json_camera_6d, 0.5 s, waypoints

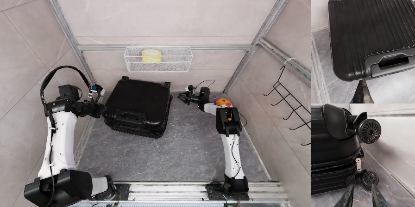R 189 -60 945, -91 -23 34, 40 -69 60, 30. L -272 25 641, 32 0 95, 91 27 -31, 0. Camera 802, 0 -64 -77
{"right": {"position": [0.189, -0.060, 0.945], "rotation": [-0.099, -0.682, -0.725, 0.401, -0.694, 0.598], "gripper": 0.030}, "left": {"position": [-0.272, 0.025, 0.641], "rotation": [0.253, -0.963, -0.089, 0.912, 0.268, -0.311], "gripper": 0.000}}

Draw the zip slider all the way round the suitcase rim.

{"done": true}
